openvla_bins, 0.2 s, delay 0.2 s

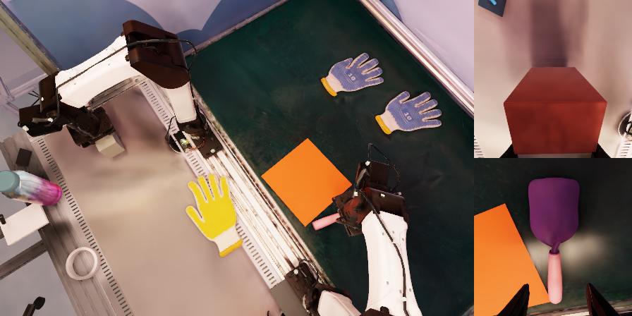R 300 153 807, 12 26 96, 36 89 -28, 60. L -385 -65 854, -3 22 98, 85 -51 14, 50. Camera 898, 0 -29 -96

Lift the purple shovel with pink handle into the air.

128 129 135 123 118 131 154 137 109 130 126 131 134 93
